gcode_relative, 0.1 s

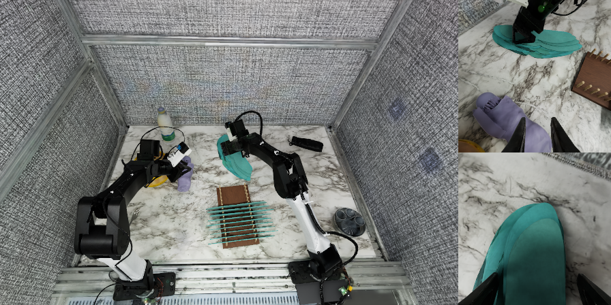R 588 -43 23, 56 23 -79, 38 -93 0, 86. L 398 162 136, 41 -66 -63, -84 -54 1, 25. Camera -123 50 896, 61 -7 -79, -8 -100 3

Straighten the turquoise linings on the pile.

T1 G91 G1 X-0.4 Y-0.1 Z0.1 A0.0 B0.0 C0.0 S85.8
